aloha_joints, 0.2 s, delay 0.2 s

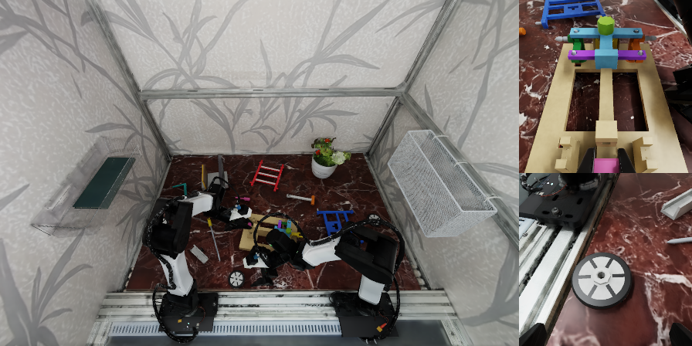R joints 60 106 38 24 -37 -27, 106 88 35, -23 81 -55, 97 26 -2, 93. L joints -11 108 58 -39 60 88, 276 101 72, -16 -85 -50, -98 18 0, 16. Camera -119 46 888, 64 1 -77, 0 -100 -1
[-0.200, 1.882, 1.020, -0.678, 1.049, 1.529, 0.17, 1.052, 1.842, 0.670, 0.423, -0.642, -0.471, 1.00]

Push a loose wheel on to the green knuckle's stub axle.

[-0.200, 1.882, 1.020, -0.678, 1.049, 1.529, 0.09, 1.066, 1.832, 0.649, 0.486, -0.659, -0.457, 1.00]
